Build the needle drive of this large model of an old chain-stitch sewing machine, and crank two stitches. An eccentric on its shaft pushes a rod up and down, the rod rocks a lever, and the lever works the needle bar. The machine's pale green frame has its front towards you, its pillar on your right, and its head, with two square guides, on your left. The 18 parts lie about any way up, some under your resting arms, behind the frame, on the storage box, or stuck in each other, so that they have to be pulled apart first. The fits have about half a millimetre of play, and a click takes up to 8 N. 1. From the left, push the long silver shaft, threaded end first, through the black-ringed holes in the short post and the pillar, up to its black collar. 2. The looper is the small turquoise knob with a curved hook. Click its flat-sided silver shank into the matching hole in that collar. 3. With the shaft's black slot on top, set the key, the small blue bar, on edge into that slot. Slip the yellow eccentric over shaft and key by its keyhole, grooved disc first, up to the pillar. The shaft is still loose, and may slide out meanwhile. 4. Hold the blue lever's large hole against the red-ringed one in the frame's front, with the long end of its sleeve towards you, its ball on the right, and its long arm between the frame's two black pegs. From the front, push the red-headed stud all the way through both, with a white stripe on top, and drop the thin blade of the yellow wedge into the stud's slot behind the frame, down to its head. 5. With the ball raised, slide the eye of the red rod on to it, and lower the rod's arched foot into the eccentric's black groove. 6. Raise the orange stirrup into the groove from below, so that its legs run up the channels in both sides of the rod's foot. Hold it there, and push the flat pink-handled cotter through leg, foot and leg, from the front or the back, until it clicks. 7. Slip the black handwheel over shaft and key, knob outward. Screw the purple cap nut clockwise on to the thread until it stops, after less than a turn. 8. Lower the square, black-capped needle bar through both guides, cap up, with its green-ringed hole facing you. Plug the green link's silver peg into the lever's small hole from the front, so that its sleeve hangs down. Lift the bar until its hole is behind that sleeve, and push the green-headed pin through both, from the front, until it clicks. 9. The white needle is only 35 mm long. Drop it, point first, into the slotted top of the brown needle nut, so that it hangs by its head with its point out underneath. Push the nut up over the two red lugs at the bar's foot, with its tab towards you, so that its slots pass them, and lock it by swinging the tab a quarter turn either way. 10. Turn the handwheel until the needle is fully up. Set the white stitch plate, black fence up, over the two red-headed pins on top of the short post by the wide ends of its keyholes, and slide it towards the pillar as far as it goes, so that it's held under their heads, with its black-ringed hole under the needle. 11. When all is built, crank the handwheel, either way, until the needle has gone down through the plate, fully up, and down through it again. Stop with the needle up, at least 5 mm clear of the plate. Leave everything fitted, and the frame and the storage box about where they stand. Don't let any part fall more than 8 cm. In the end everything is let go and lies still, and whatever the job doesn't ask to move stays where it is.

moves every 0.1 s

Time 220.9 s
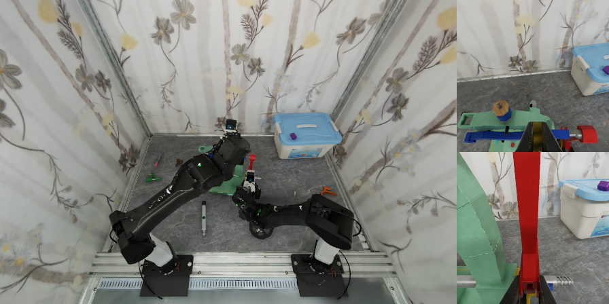C551 R523685362514514598599500486018 L504629365514540590599499485010

R498500500
hold
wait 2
R497500501
R494500501
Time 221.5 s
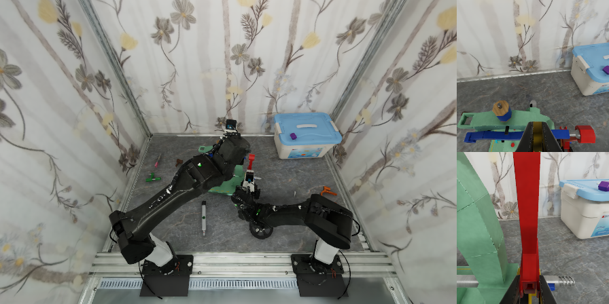C551 R522685362514514598599500486018 L504629365514540590599499485010

R491500501
R494500500
R497500500
hold
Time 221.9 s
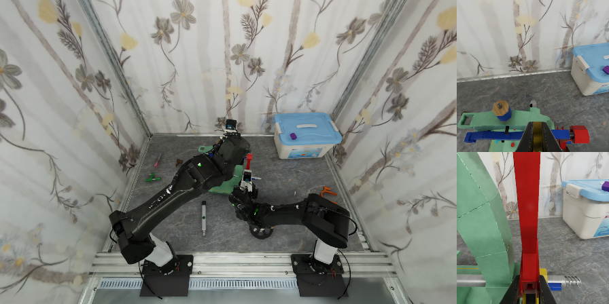C551 R520685362514514598599500486018 L504629365514540590599499485010

hold
hold
R500503501
R501506501
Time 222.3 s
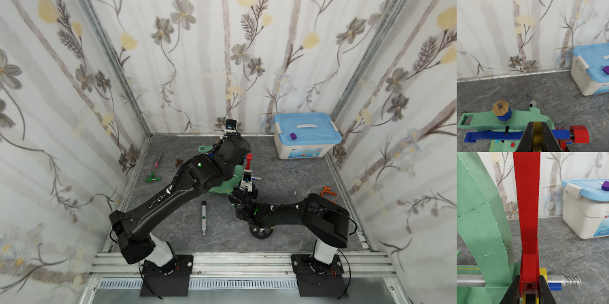C551 R520686362514514598599500486018 L504629365514540590599499485010

R501508501501500501490
R501509502
R503510502
R505511502
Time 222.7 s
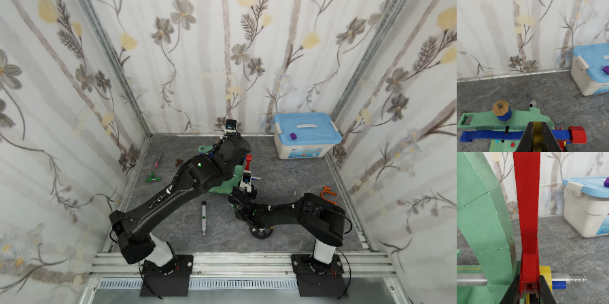C551 R519687363514513598599502486018 L504629365514540590599499485010

R506509502
R505507501
R504506500
R505506500
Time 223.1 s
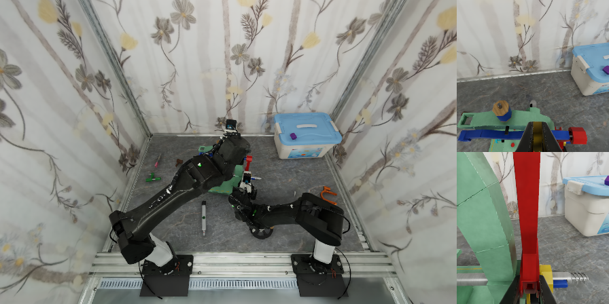C551 R519688363514513598599503486018 L504629365514540590599499485010

R505506500
R505506500
R504505501
R502503501
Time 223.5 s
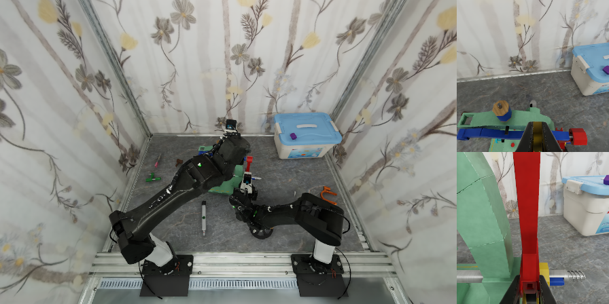C551 R520689363514513598599502486018 L504629365514540590599499485010

R501502501
hold
hold
hold
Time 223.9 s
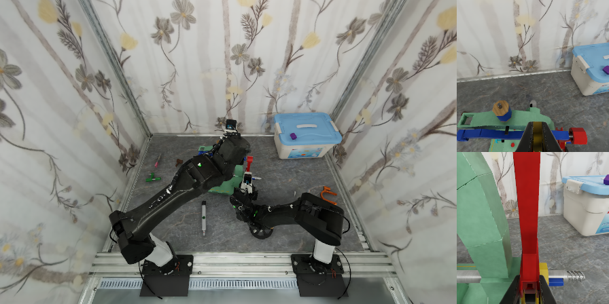C551 R521689363514513598599501486018 L504629365514540590599499485010

hold
R500502501
R500503501
R500503500
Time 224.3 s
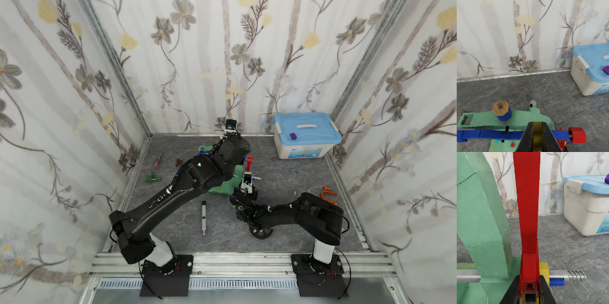C551 R521690363514513598599501486018 L504629365514540590599499485010

hold
hold
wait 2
R500501500
R500502500
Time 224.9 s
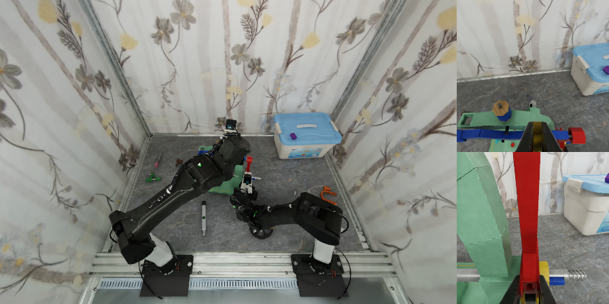C551 R521690363514513598599501486018 L504629365514540590599499485010

R500502500
hold
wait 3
R500502500
R500503500
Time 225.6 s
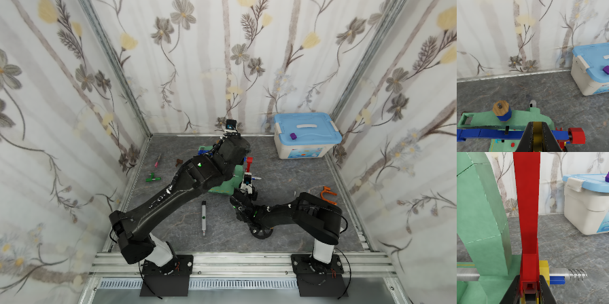C551 R521691363514513598599501486018 L504629365514540590599499485010

R500503500
hold
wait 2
R500502501
R500503501
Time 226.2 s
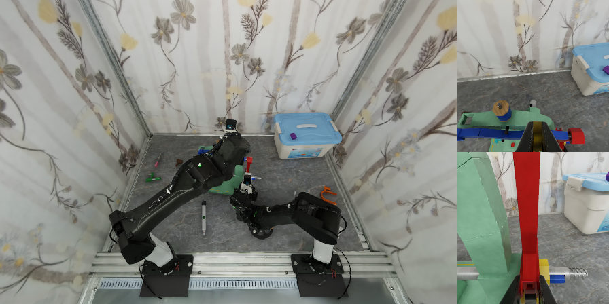C551 R521692363514513598599501486018 L504629365514540590599499485010

R500503501
R500503501
R500502500
R500502500
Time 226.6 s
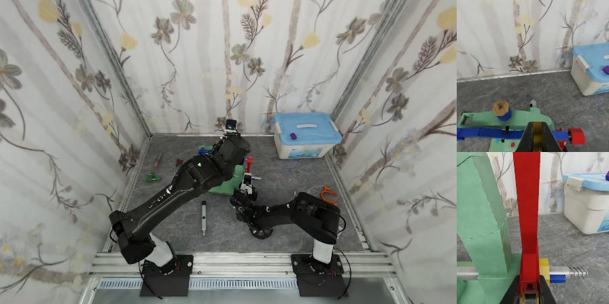C551 R521692363514513598599502486018 L504629365514540590599499485010

R500502500
R500502500
R500502500
R500502500
R500502500
R500502500
R500502500
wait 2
R500502500500500499519
R500501500500500499519
R500501500500500499515
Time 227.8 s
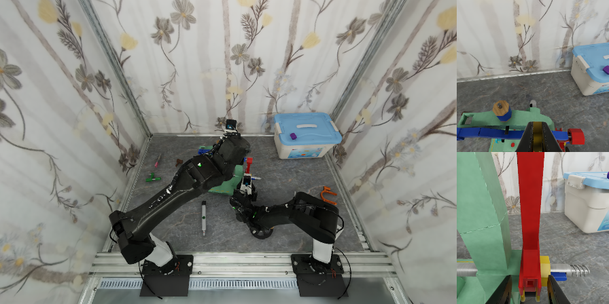C551 R520694363513513598599500486035 L504629365514540590599499485010

R501496500
R500495500
R500495500
R500495500
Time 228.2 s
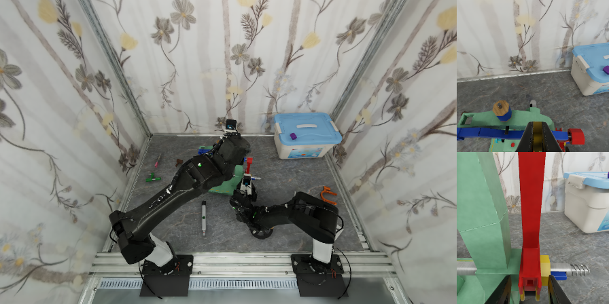C551 R521694363513513598599500486036 L504629365514540590599499485010

R500495500
R500495500
R501496500
R501496500
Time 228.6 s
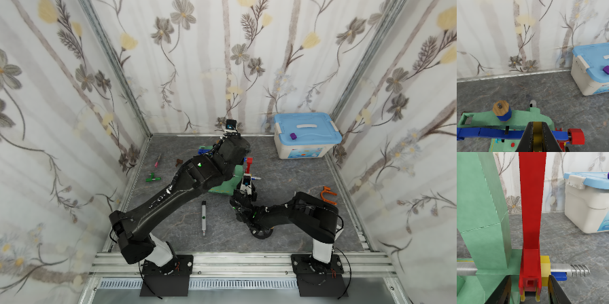C551 R520694363513513598599500487036 L504629365514540590599499485010

R501496500
R501496500
R501497500
R501497500
R501497500
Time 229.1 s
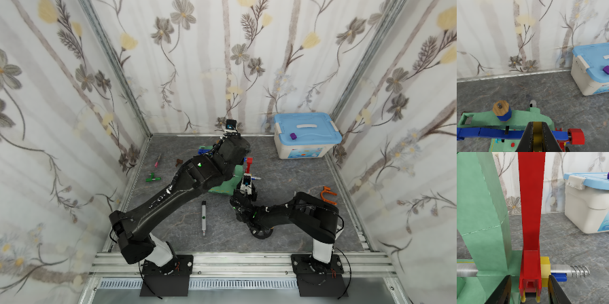C551 R520693363513513598599500487036 L504629365514540590599499485010

R501498500
hold
hold
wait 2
R498499489
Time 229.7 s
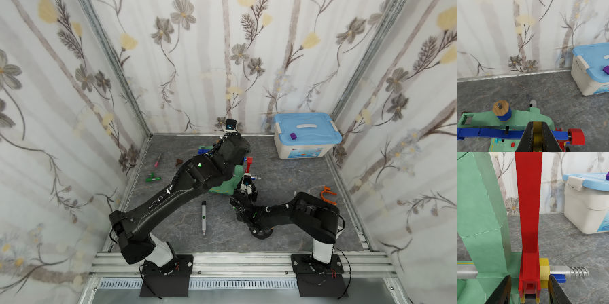C551 R521692363514513598599501486036 L504629365514540590599499485010

R497498478
R495494469500500506500
R492492463501499512500
R490484473501499518500
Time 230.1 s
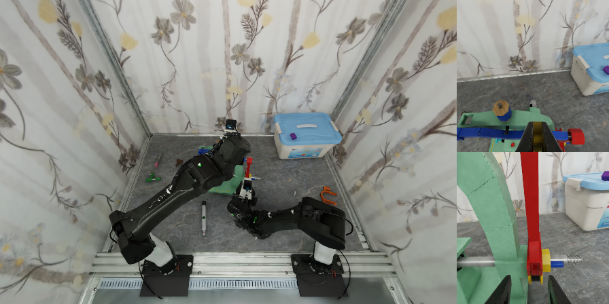C551 R518688355511512599599508488036 L504629365514540590599499485010

R489478485500500521500
R486473494500500522500
R481467498500499524500
R478467495500497525500
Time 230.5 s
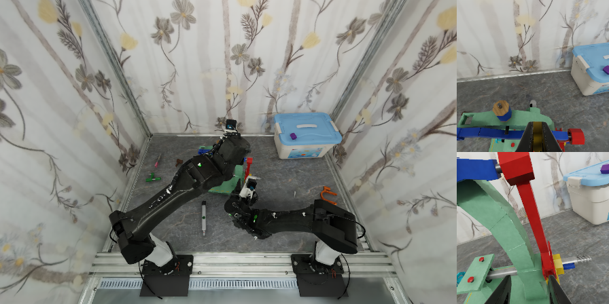C551 R515679353510512599594531487036 L504629365514540590599499485010

R477468493499496525500
R476469491499496525500
R475469490498495525500
R476470489498495525500
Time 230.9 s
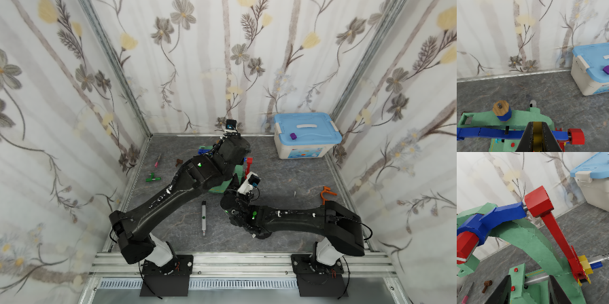C551 R510667352505512599583555489036 L504629365514540590599499485010

R476470488497495524500
R476469488497496524500
R476468488496495524500
R482480494496496518500
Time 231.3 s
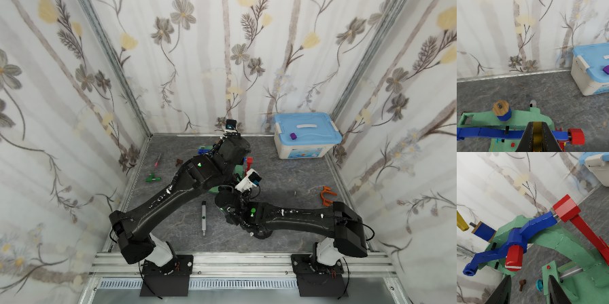C551 R504656350499513599566574491036 L504629365514540590599499485010

R488492499497496512500
R491500503497497506500
R491502505497497504500
R491501506498497504500
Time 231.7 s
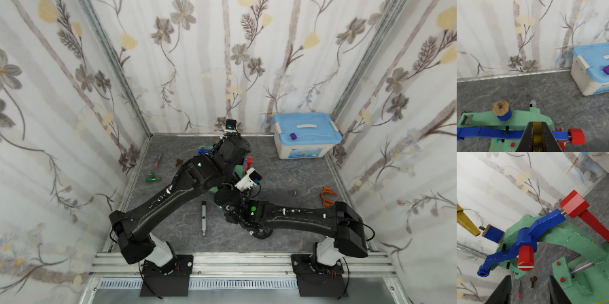C551 R502654350497514599560579491036 L504629365514540590599499485010

R491500505498497503500
R491501503498497502500
R491501501499497502500
R491501501499498501500
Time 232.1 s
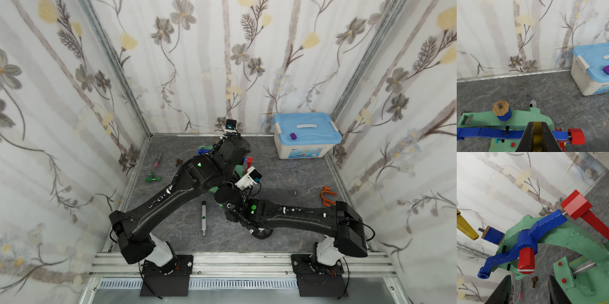C551 R502654351496514599559580491036 L504629365514540590599499485010

R492501501
R492501501
R493503501
R494506500
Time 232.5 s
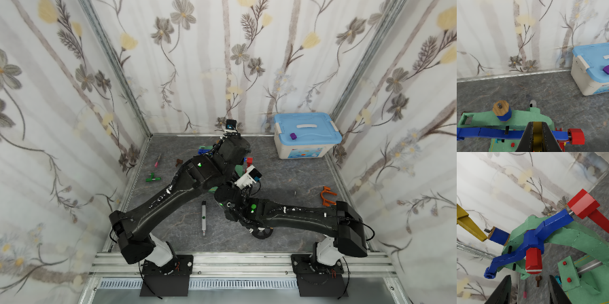C551 R501653351495514599558581491036 L504629365514540590599499485010

R496507500
R497506500
hold
hold
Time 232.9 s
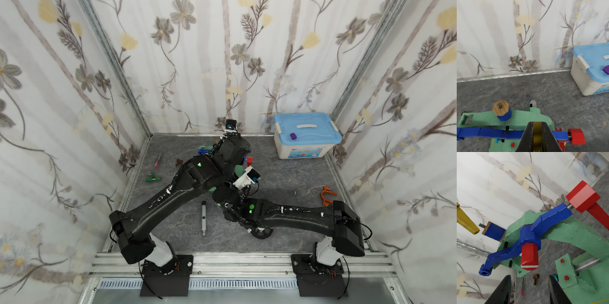C551 R500655351495515599559580491036 L504629365514540590599499485010

hold
hold
R500500505500499501500
R500501511
R499502515
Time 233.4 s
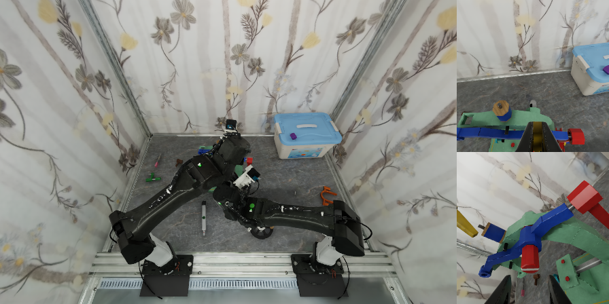C551 R500655353494516599558581490036 L504629365514540590599499485010

R499502515
R497502512
R497499507
R497498507
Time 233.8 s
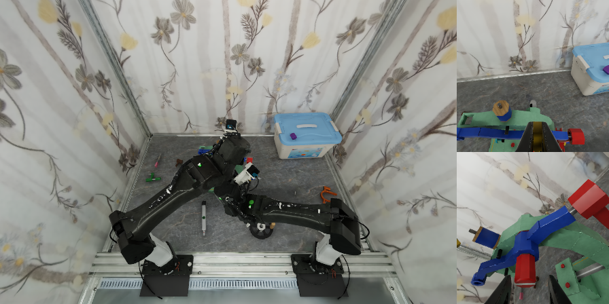C551 R500656356494516598559580490036 L504629365514540590599499485010

R498497508
R498498510
R499498510
R498498507
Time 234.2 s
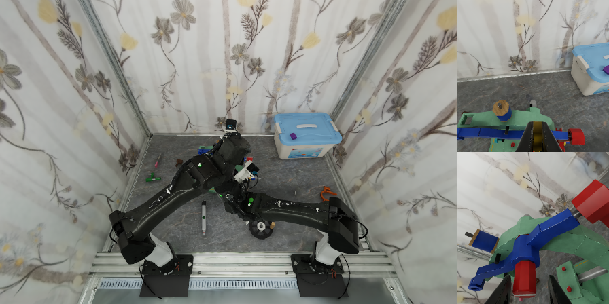C551 R500657359494517598559580490036 L504629365514540590599499485010

R498497504
R498496502
R499496502
R499497502
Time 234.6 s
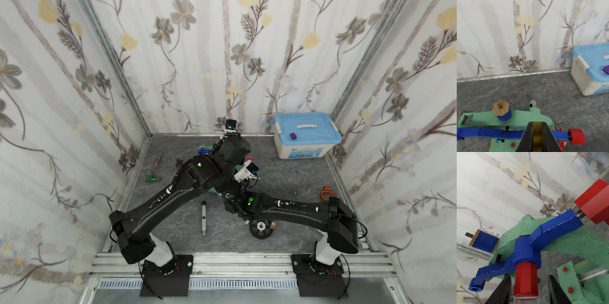C551 R500656359494516598559581490036 L504629365514540590599499485010

R499497502
R500498501
hold
hold
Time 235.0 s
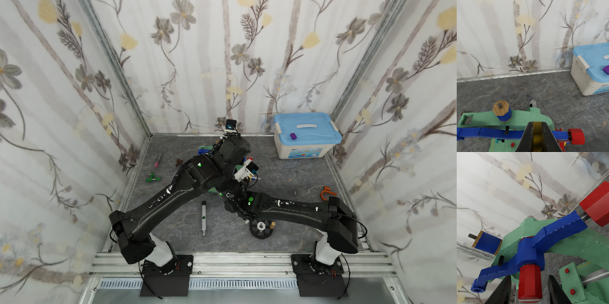C551 R500656359494515599558581491036 L504629365514540590599499485010

hold
hold
R500501500500499500471
R500501500500499500471
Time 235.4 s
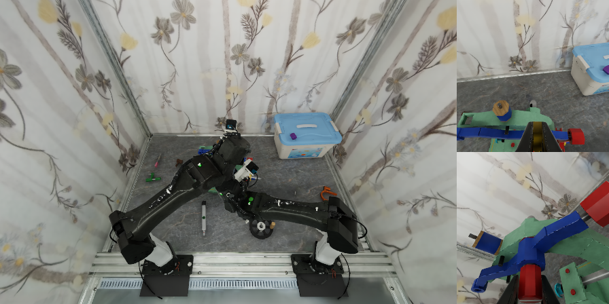C551 R500655359493515599558581491020 L504629365514540590599499485010

R500501500500500500486
R500501499500500500490
R500501499500500500490
R500501499500500500490
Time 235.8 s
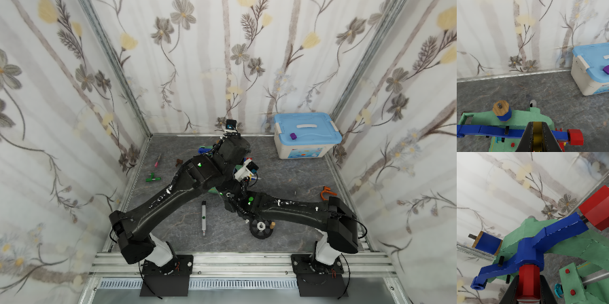C551 R500655360493515599558581491019 L504629365514540590599499485010

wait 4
R502500501500501502490
R503500502500502504490
R503498503501502507490
R504496504501503509490
R504496505502503513490
R504495505503502516490
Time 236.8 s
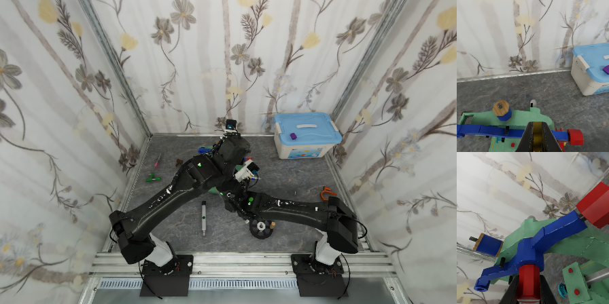C551 R500655360493514599553584492019 L504629365514540590599499485010

R504495504503502519490
R504495504503502521490
R504495504503502522490
R504495504503501523490
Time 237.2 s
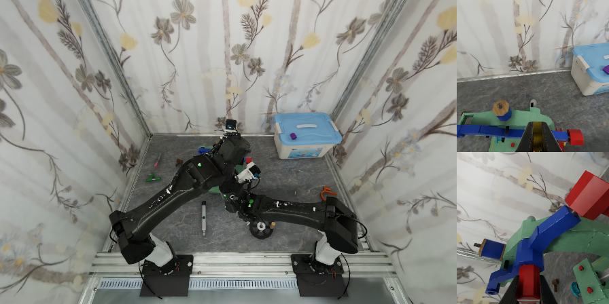C551 R500655360492510599539592494019 L504629365514540590599499485010

R504495504503501523490
R504495505503501523490
R505495505503501523490
R505495505503501523490
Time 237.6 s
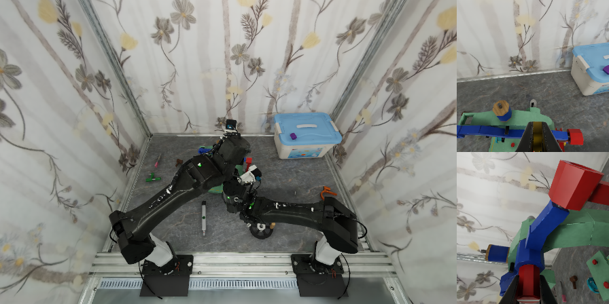C551 R500655360489506599520598497019 L504629365514540590599499485010

R505496505503502522490
R505498505502502520490
R504498505502502517490
R505498505502502514490
